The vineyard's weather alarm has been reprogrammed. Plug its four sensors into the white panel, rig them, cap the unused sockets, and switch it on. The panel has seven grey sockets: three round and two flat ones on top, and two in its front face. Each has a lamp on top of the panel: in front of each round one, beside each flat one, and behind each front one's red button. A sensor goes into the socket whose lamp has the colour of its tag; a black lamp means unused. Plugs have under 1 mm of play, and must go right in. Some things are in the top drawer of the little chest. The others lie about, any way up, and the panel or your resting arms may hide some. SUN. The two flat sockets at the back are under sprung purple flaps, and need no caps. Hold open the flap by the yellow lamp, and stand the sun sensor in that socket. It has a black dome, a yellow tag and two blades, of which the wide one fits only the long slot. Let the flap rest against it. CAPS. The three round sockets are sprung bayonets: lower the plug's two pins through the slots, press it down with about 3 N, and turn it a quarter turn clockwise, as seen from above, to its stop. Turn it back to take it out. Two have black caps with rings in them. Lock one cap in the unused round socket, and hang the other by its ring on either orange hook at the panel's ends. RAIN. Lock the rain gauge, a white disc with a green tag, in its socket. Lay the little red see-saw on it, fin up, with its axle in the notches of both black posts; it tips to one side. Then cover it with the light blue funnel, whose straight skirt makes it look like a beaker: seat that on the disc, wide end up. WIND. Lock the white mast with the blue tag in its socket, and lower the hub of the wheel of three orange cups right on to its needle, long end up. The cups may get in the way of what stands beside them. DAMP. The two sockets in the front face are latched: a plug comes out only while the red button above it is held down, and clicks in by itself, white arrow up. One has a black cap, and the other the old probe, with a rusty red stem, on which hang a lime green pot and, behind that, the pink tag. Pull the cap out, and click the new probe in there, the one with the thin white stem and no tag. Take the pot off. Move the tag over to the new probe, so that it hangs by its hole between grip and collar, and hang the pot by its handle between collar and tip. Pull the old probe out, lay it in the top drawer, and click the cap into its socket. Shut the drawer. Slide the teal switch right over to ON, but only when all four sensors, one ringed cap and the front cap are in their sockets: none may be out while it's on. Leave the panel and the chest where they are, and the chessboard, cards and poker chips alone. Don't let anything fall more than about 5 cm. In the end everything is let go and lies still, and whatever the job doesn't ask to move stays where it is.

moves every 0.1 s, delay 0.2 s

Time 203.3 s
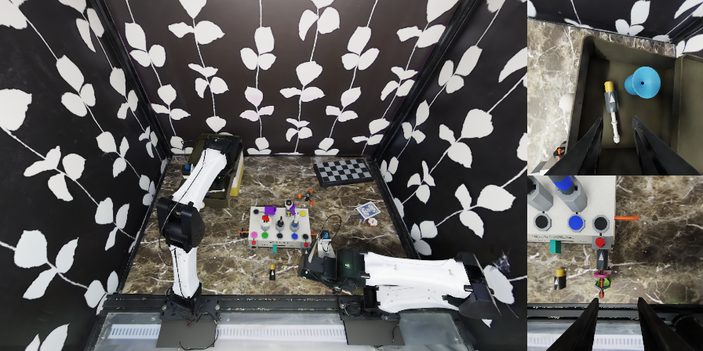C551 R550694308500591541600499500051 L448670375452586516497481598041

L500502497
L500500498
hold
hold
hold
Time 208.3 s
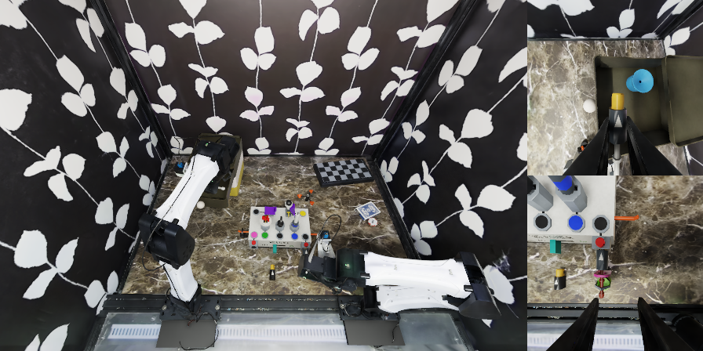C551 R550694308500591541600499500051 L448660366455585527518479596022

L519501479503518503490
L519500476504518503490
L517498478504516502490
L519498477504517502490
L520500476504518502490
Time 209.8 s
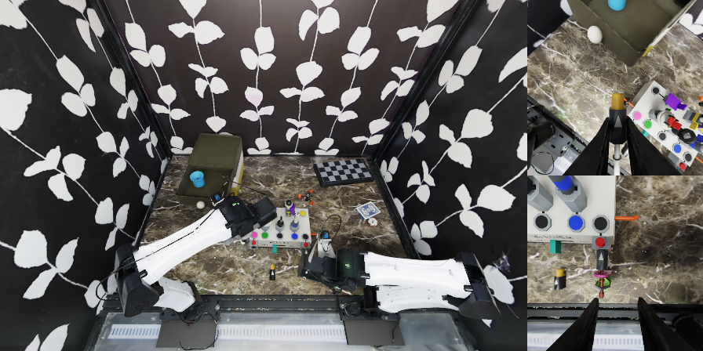C551 R550694308501591541600499500051 L475669332472585545579494560022

L515507474501515501490
L516511472501516500490
L513510476501513500490
L514515478501514498490
L516521480501515497490
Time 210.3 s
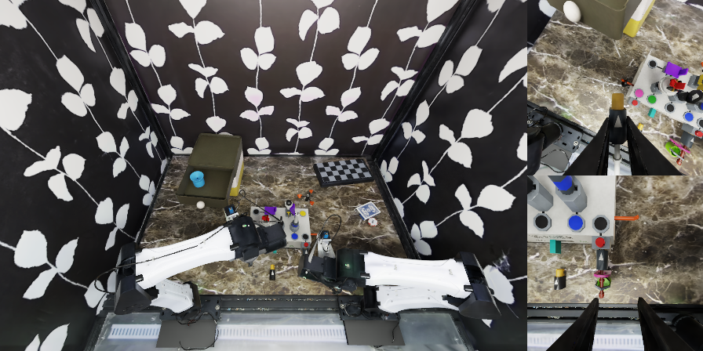C551 R550694308501591541600499500051 L482673321479585549592500539022

L514520483500513497490
L517525485500515496490
L518529487501516495490
L516531487501516496490
L519533490500517495490
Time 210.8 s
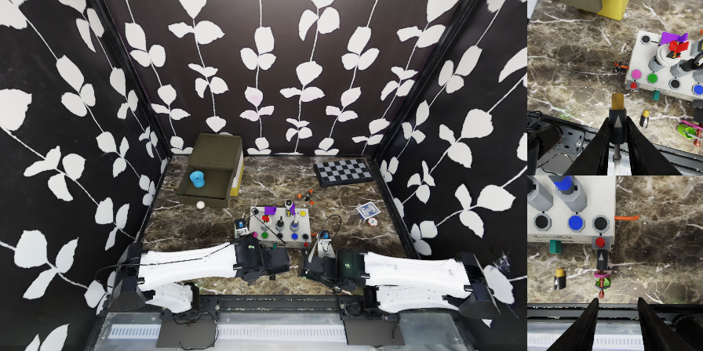C551 R550694308501591541600499500051 L486681313485585550597504523022

L521534493500517493490
L520533495500515493490
L518529501501512493490
L518523508501507492490
L515521511501505492490
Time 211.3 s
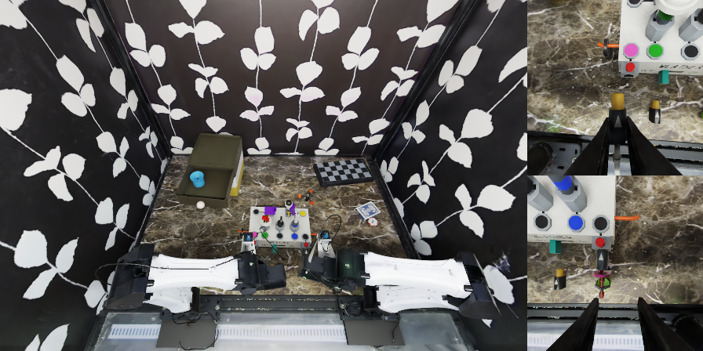C551 R550694308501591541600499500051 L488696310492586551600507504022

L512519511501503494490
L510517509501503495490
L510514507501503495490
L508510505501502495490
L507506506501502496490
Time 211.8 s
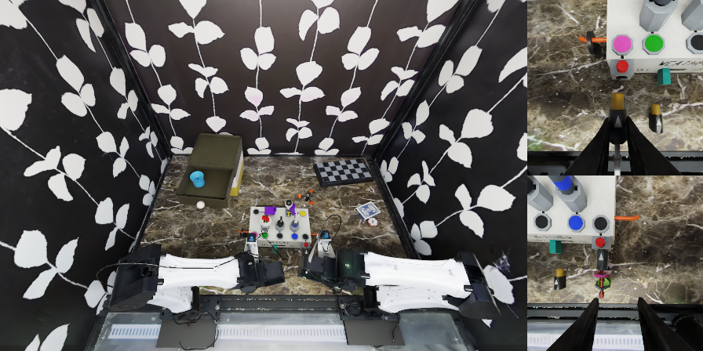C551 R550694308501591541600499500051 L491704313497586551600504499022

L506505507501501496490
L505505509501501496490
L504505509501501497490
L504505507501501497490
L504504504501501497490
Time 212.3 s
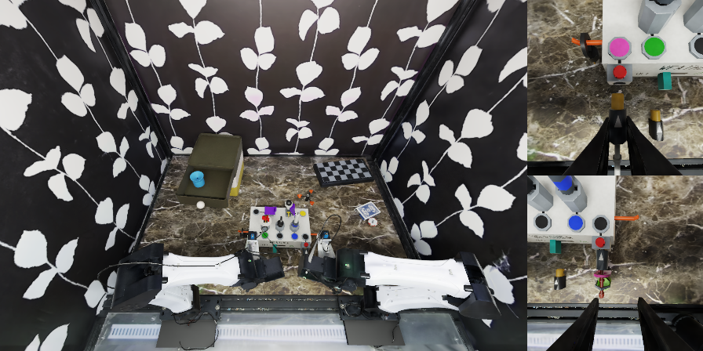C551 R550694308501591541600499500051 L491706316499586551600503498022

L504503502501501497490
L503503501
L502503500
L502502500
L502502500
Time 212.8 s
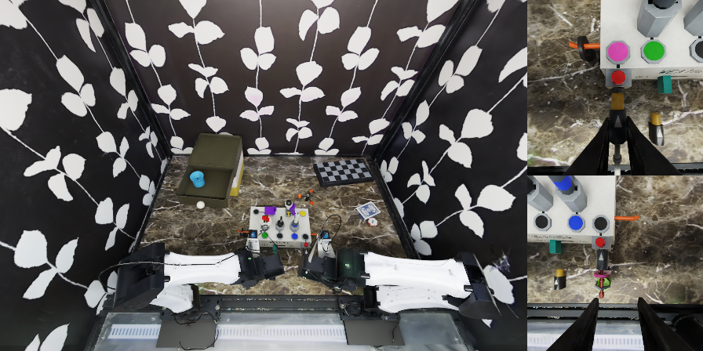C551 R550694308501591541600499500051 L492706317499586551600502498022

L502501500
L503500501
L502499500
L502498500
hold
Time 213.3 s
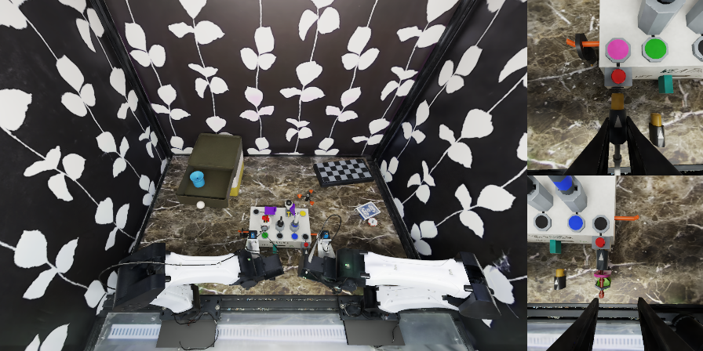C551 R550694308501591541600499500051 L492707317500586551600501498022

hold
hold
hold
hold
hold
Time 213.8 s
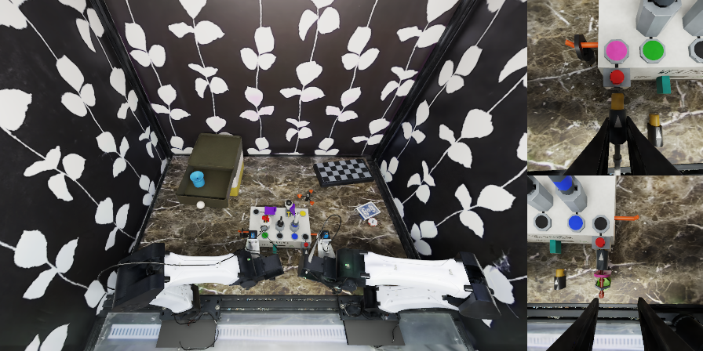C551 R550694308501591541600499500051 L492707317501586552600500498022

hold
L500499501500500498490
L502499503500501496490
L501499504500501496490
L500499505500500496490
L501500504
L501500503
L502500502
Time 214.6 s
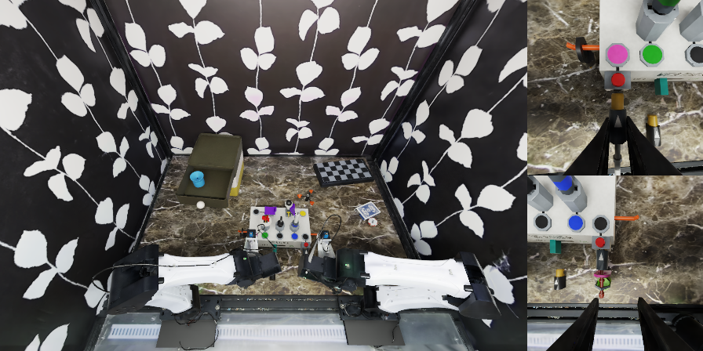C551 R550694308501591541600499500051 L492706318504585552600496497022

L501500502
hold
hold
hold
hold
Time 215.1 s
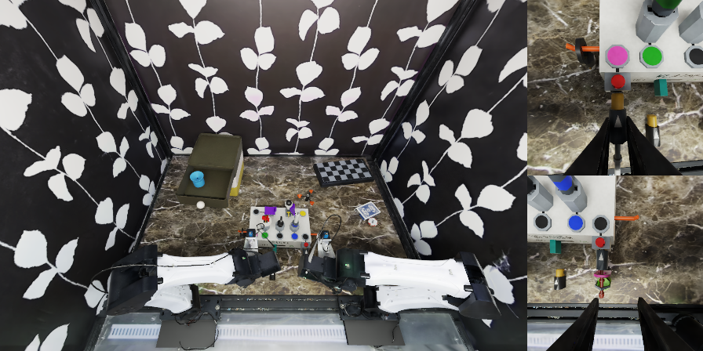C551 R550694308501591541600499500051 L492706318505585552600496497022

hold
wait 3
L500501501
L501500502
L501500504
L501500504
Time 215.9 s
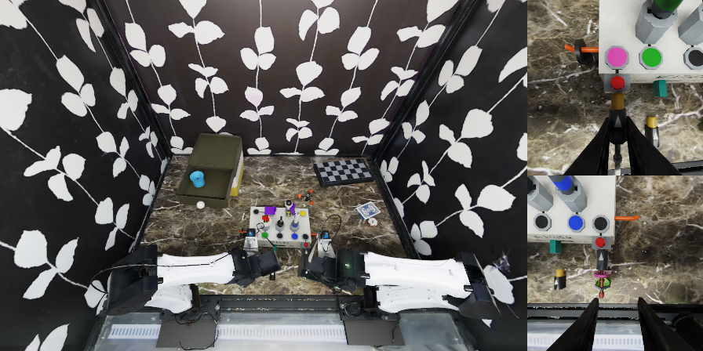C551 R550694308501591541600499500051 L492706319506585552600495497022

L502500507
L502499510
L503499509
L504498511
L503497514503500500490
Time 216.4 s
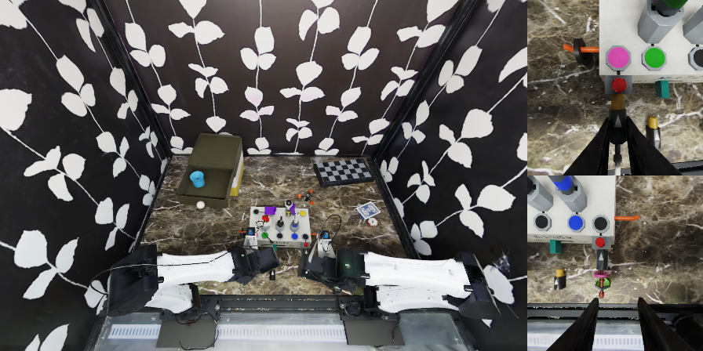C551 R550694308501591541600499500051 L492707320506587549600495497022

L503497513504499500490
L503496514504499500490
L503495514505499500490
L503495514505498500490
L504493515506498499490
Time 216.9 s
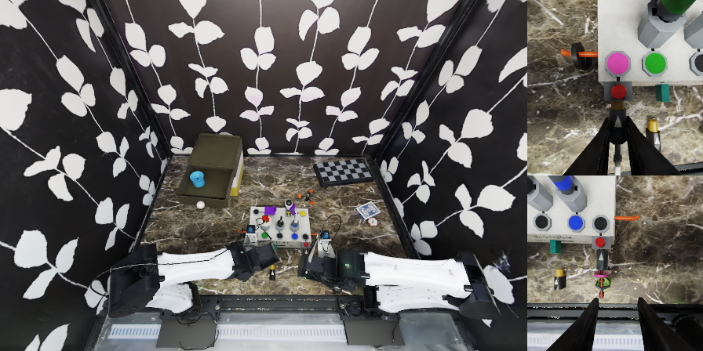C551 R550694308501591541600499500051 L492707321507587548600494496022

L504491516507497499490
L505490517508496498490
L505488519509495498490
L506486521510495497490
L506486521511495497490
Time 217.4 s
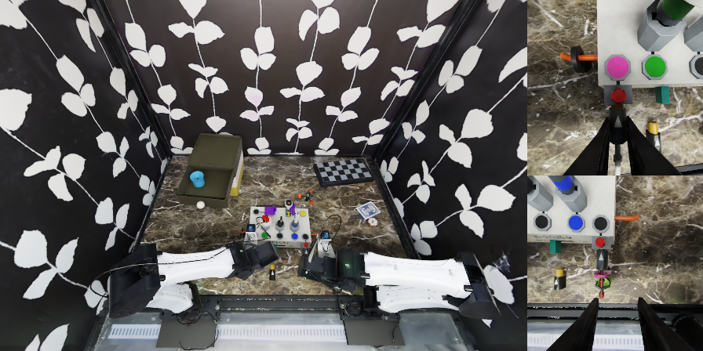C551 R550694308501591541600499500051 L492707322507587548600494496022

L507484523512494497490
L507482525513494496490
L508481526513494496490
L508480527514493495490
L509478528515493495490
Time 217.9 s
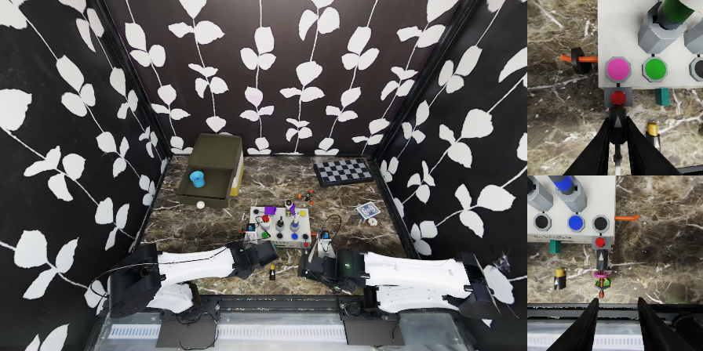C551 R550694308501591541600499500051 L492707323507587549600494496022

L509478528515493495490
L509478527515493495490
L508478527515493495490
L508478526515493495490
L508478526515493495490
L508478526515493496490
L508478526514494496490
L508478525514494496490
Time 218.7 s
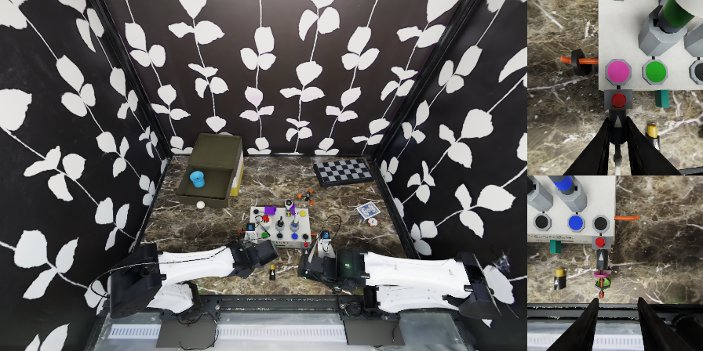C551 R550694308501591541600499500051 L492707324507587549600493497022

L508478523514495496490
L508478523514495496490
L507480521513495496490
L507482518512496497490
L506483515511496497490
L506485513510497497490
L505486511509497497490
L505486510508497498490
L504488508508498498490
L500500500500500500490
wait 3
R493506496498500500500 L500500500500500500519
R485512492495501500500 L500500500500500500519
R480524490494502500500 L498497496499500501513
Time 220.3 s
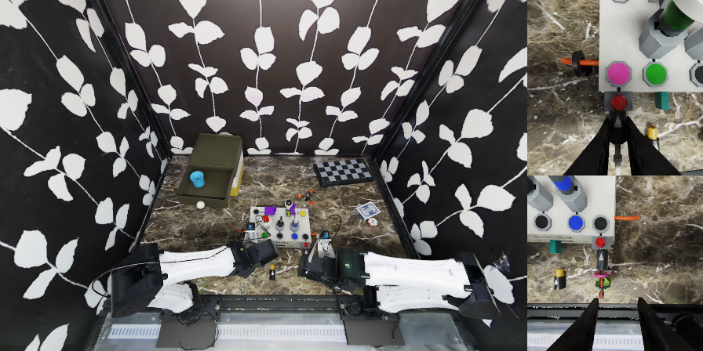C551 R550694308501591541600499500051 L493707324507586550600493498024

R477529488493503503500 L492500487496501504500
R478530488494502504500 L489501483495502506500
R483528489494502504500 L487501482494502506500
R488523490495502503500 L487503482494502506500
R492516492496501503500 L488502481494502506500
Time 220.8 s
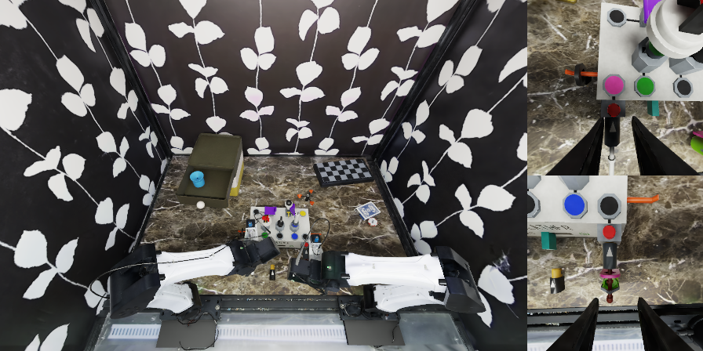C551 R544702306504593537600496498051 L494703327509584554599490500039

R496510492497501503500 L490500481494502505500
R499508493497500502500 L492498481494502505500
R501507493 L491498482495502505500
R502507493 L490500482495502505500
R502506493 L489501482494502505500
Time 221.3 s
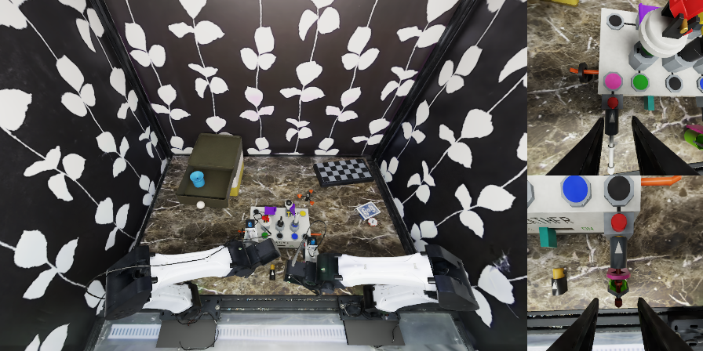C551 R541705306502594535600499496051 L494700325509584554599489500039

R502505494 L489501483494502505500
R500502496 L490502484494502505500
R500501498 L490505484494502506500
L489508485494502506500
L490508486494502506500
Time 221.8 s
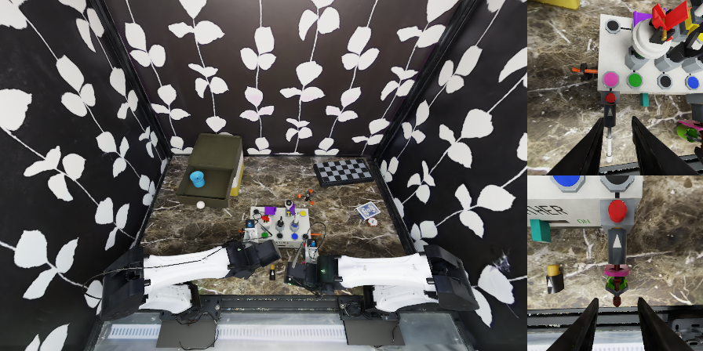C551 R542707304502594533600499497051 L494697323510583554599488500039

L490509487495502506500
L490508487495502506500
L491508489495502505500
L492507492496501504500
L495506494496501502500
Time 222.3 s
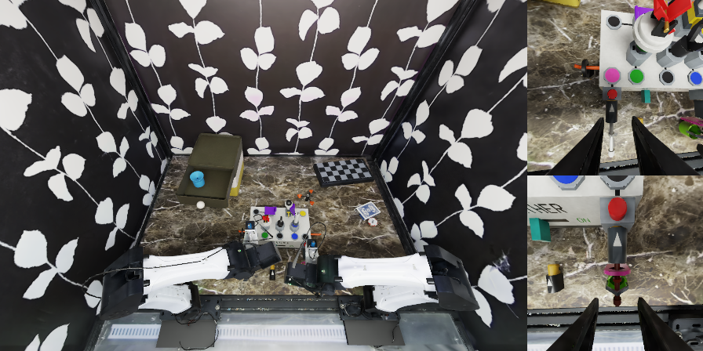C551 R542707304502594533600499496051 L493697321509584553600491499039

L497504495497501501500
L499503496
L499503498
L499503499
L499502500
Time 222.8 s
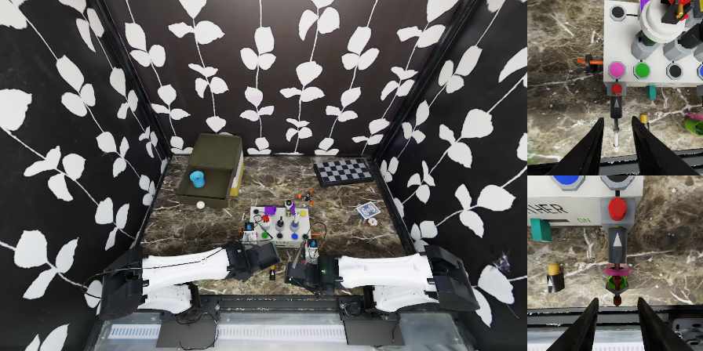C551 R542707304502594533600500496051 L492698320507586550600493499039

hold
hold
hold
R497508506503500501500
R495516511505500502500
R495515511505500502500
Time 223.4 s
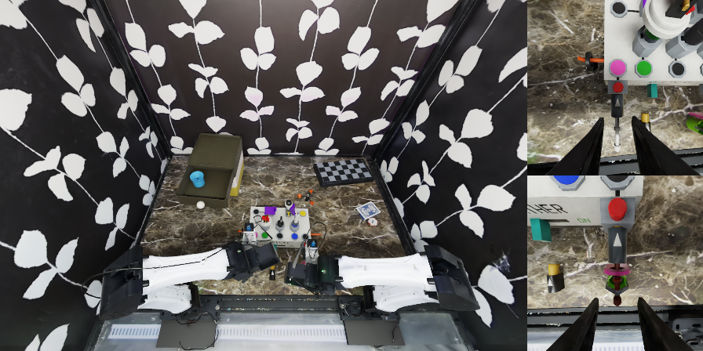C551 R542707304501594533600500496051 L492699319507587550600493498039

R494517513505501501500
R493516514505500500500
R496517514505500500500
R500515512504500498500
R502512510503500498500
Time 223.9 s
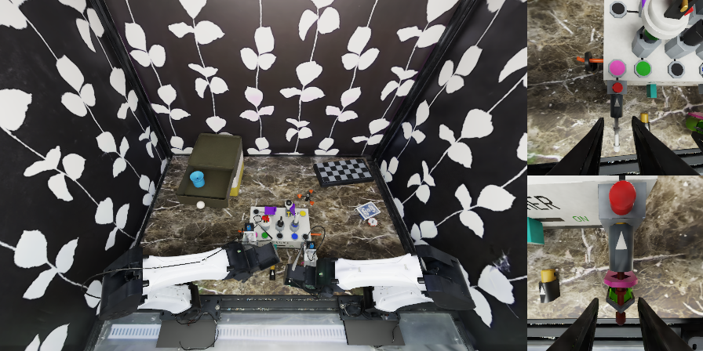C551 R541713306500593536600502496051 L492699319507586550600493498039

R502509509502500497500
R503507508501500497500
R502504507
R502503506
R502503505
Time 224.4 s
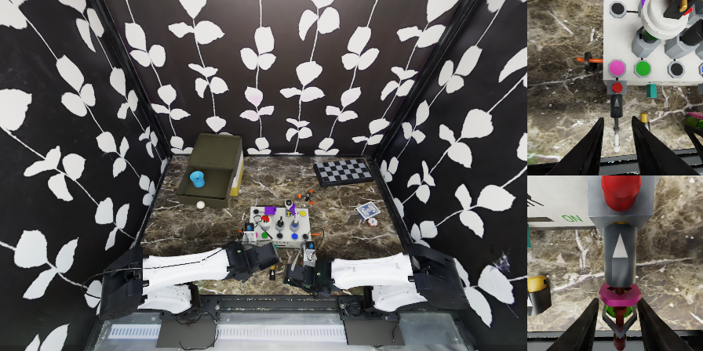C551 R542717307501593537600501496051 L492699319507586550600493498039

R502503505
R502503505
R502502504501500498472
R500501503501500499472
R500500502501500500485
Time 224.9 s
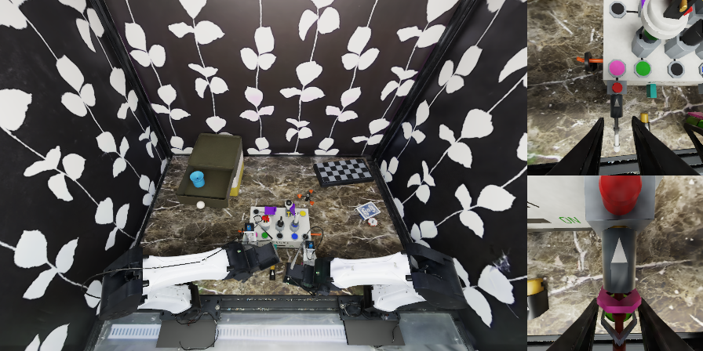C551 R542717308502593537600500496045 L492699319507586550600493498039

R500500501501500500491
R500500501501500500491
R500500500500500500491
R501498499
R502495499
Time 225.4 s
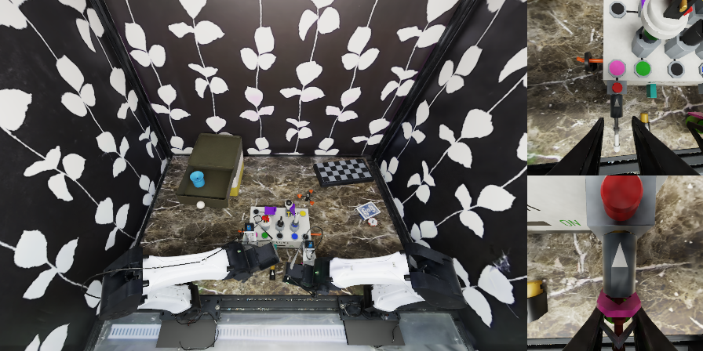C551 R542717309502592538600499496033 L492699319507586550600493498039

R501492499
R500490499
R499490499
R497490500
R496490500
R495490500
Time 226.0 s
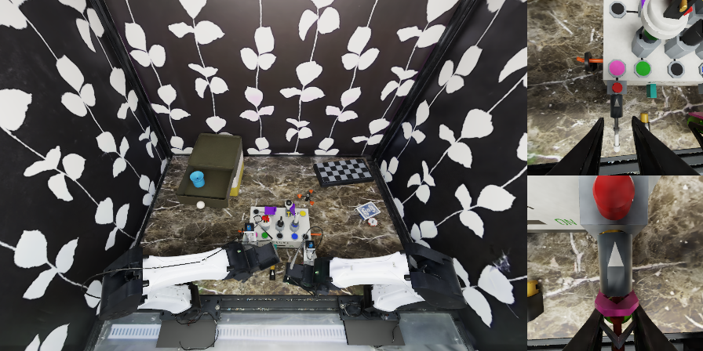C551 R543717308504593538600497496033 L492699319507586550600493498039

R495490500
R495491500
R496493500
R498496500
hold
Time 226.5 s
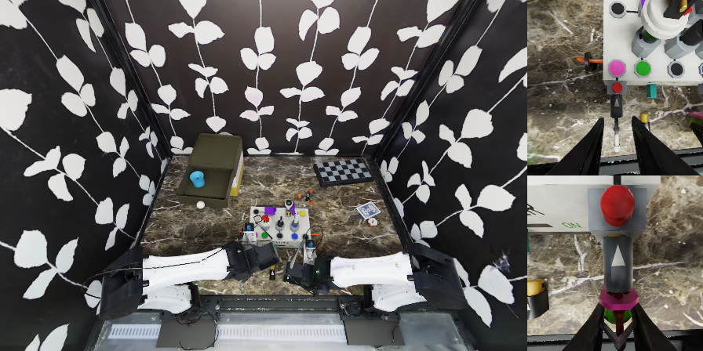C551 R542715309503592538600498496033 L492699319507586550600493498039

hold
hold
R499501496
R499501493
R500501494
R500501492
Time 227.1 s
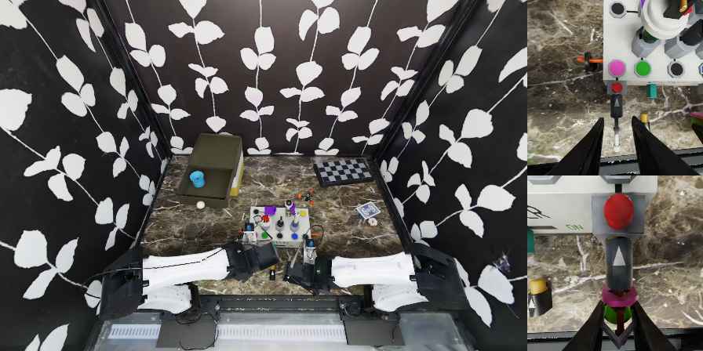C551 R542715309503592538600499496033 L492699319507586550600493498039

R500501491
R500501490
R500501490
R501501490
R501501491
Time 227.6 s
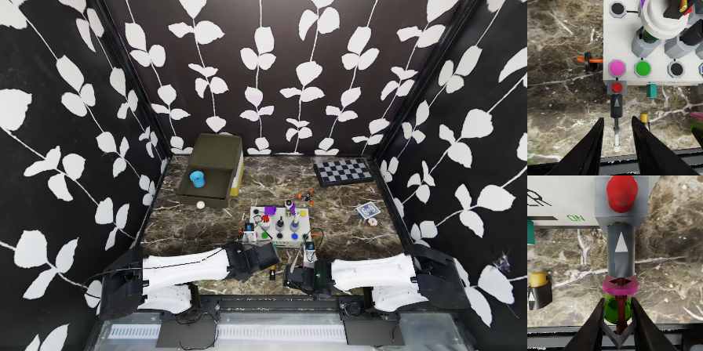C551 R542715306502593538600499497033 L492699319507586550600493498039

R501501491
R501502491
R501502491
R501502491
R502502491
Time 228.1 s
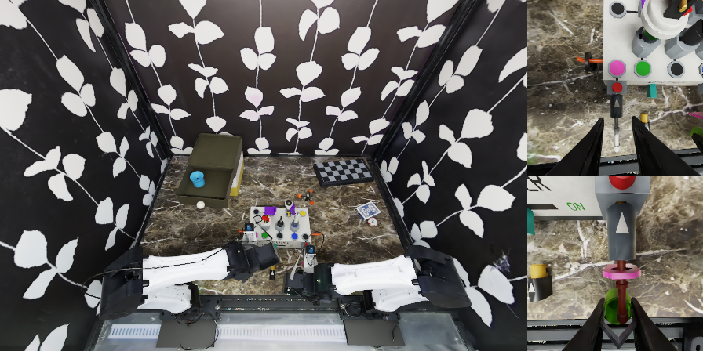C551 R541715303502593537600499497033 L492699319507586550600493498039

R502502491
R502502491
R502502491
R501502492
R501502494
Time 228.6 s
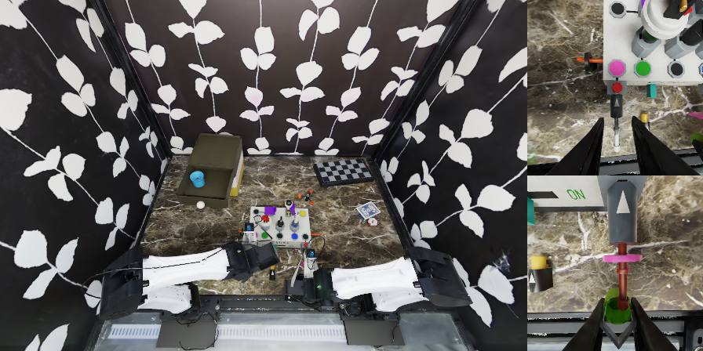C551 R541715299501593537600500497033 L492699319507586550600493498039

R502503497
R503503498
R503504499
R503504499
R503504499
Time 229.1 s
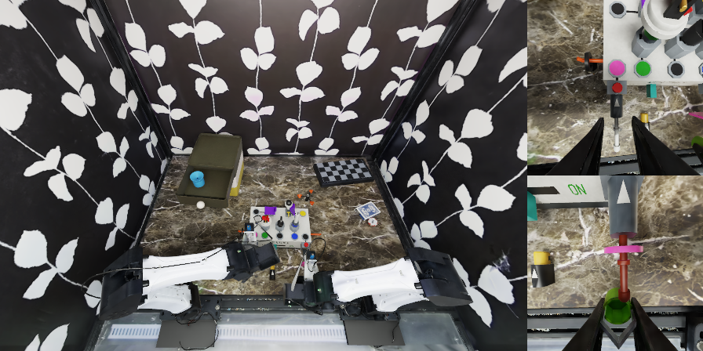C551 R541714298501593537600501496033 L492699319507586550600493498039

R503503499
R502502500
R502501500
hold
hold
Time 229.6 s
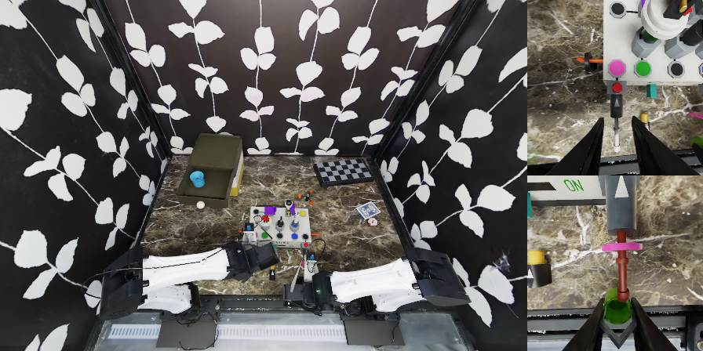C551 R541715297502593537600500496033 L492699320507586550600493498039

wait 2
R501488495
R501475490
R501461486
R502453485
R507455487
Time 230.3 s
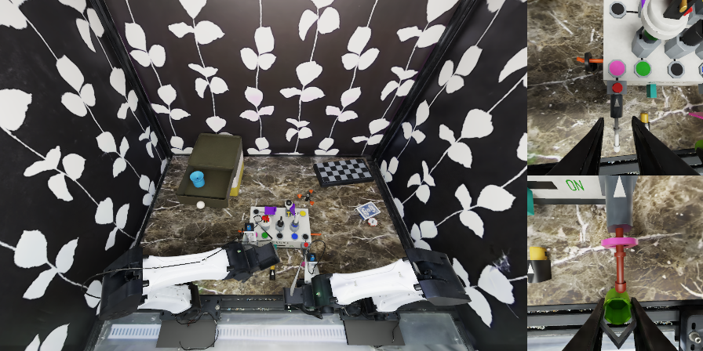C551 R541712295503592538600498497033 L492699320507586550600493498039

R521461497
R532465506500503497490
R531474508500502497490
R533480514
R535486520
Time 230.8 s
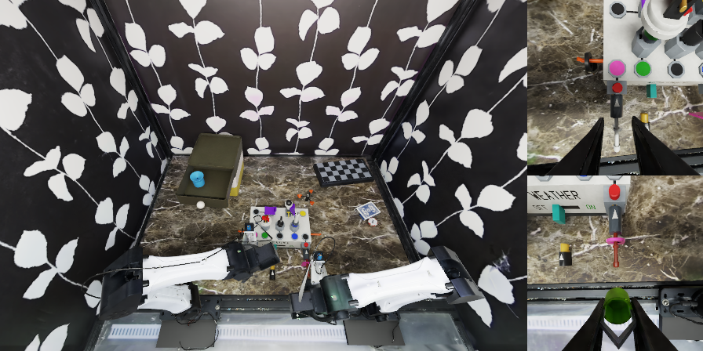C551 R544697292501593538600500497033 L492699320507586550600493498039

R540489525
R532494518500498498490
R532496517500496497490
R533497519500495496490
R539496523500496497490
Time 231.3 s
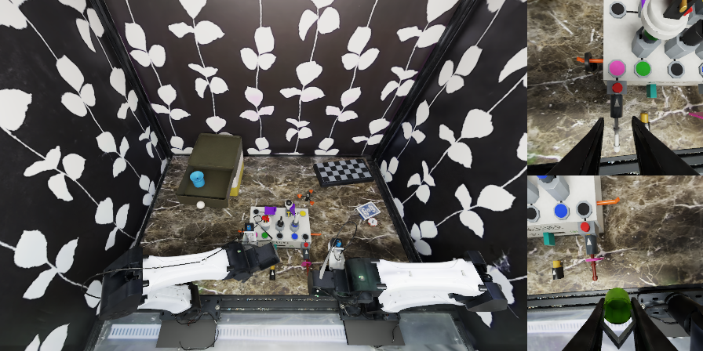C551 R556691300501592538600502492033 L492699320507586550600493498039

R529497516499495497490
R528498514499493497490
R528498516498492497490
R534498520498494498490
R522498513498491500490
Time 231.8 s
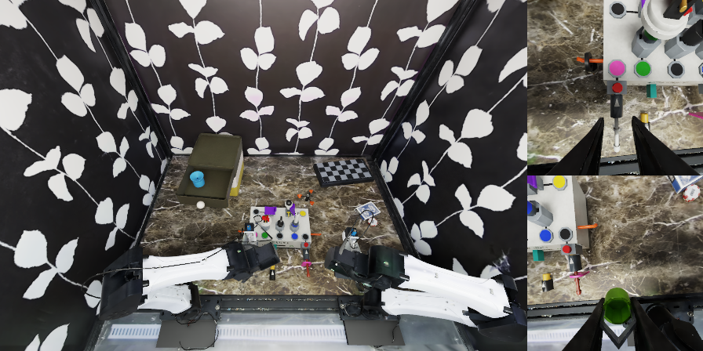C551 R569688309504592540599501490033 L492699320507586550600493498039

R505500505498488501490 L512498497502500500513
R493503500498487501490 L524496494505500501513
R490504500498491502490 L537493491507499501507
R491503501499494503490 L544491492509498500500
R492503501499496504490 L543489494510496500500
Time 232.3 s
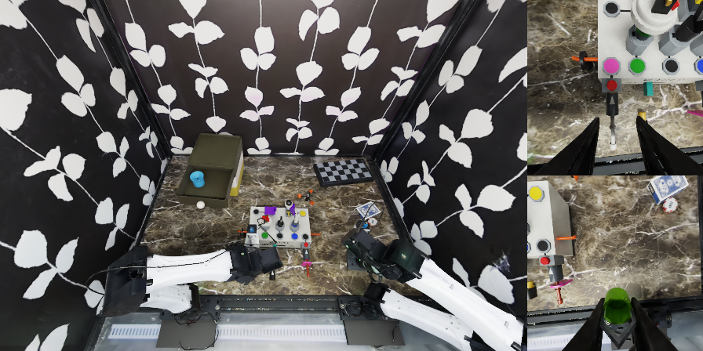C551 R579687313506592539600497491033 L496699318507585552600495496051

R492503501499497504490 L541489494510496500500
R493502501500498504490 L541489494510496501500
R495500501 L540490494510496501500
R497500501 L539491494511496502500
L538492493511496503500
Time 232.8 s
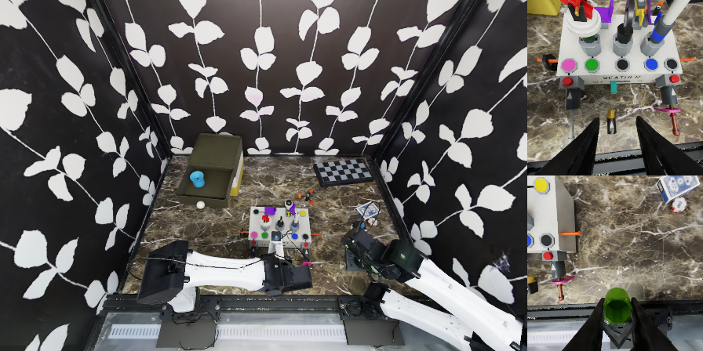C551 R577687313503592538600498496033 L515695314508579561600494494051

L537492493511497503500
L536498493511497503500
L533504494510498504500
L526508495509498504500
L517515497507498504500
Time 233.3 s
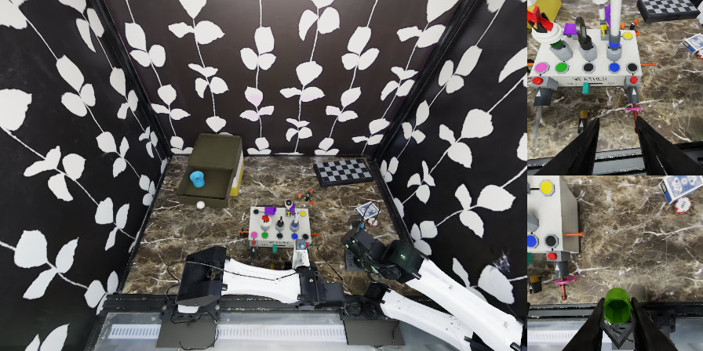C551 R576687313501592539600500497033 L533692310507571570600495495051

L510517498506498503500
L507519499505498503500
L507518499504499502500
L508515499503499501500
L508513499
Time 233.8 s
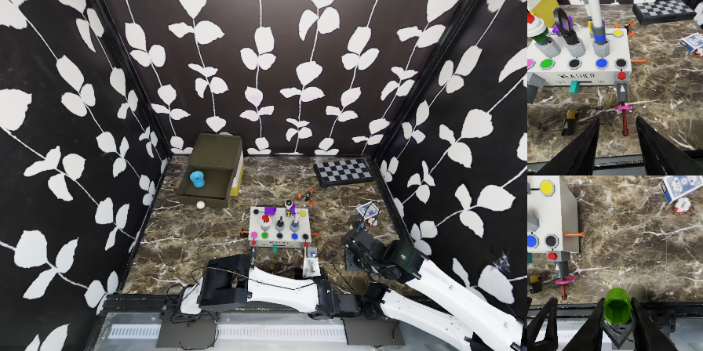C551 R576687313501592539600500497033 L539698308504567575600499496051

L508512498
L508513498
L508513498
L507512498502500501500
L506510498
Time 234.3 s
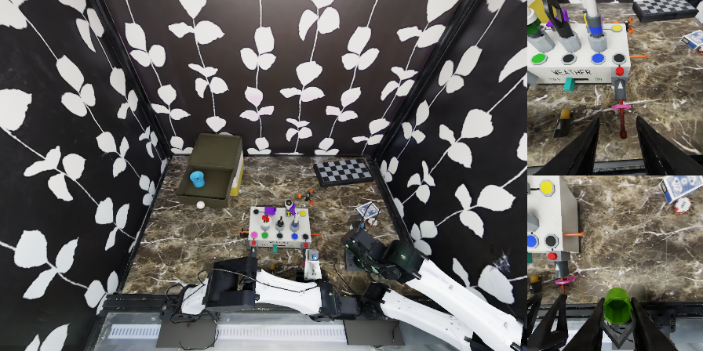C551 R576687313501592539600500497033 L540701308503566575600499497051

L505507498
L504506499
L504505499
L503505499
L503505499
L502505499
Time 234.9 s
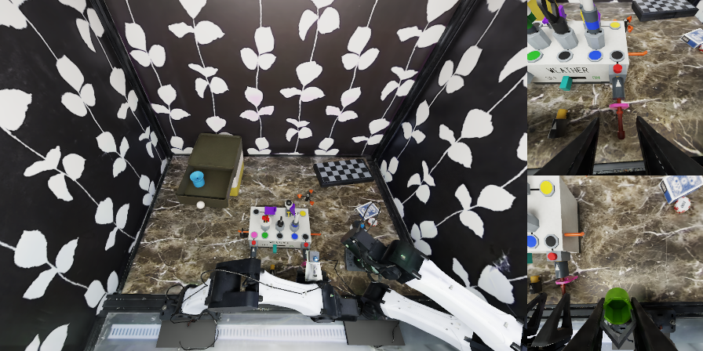C551 R576687313501592539600500496033 L541703308503565576600499497051

L501503499
hold
hold
hold
L498500500
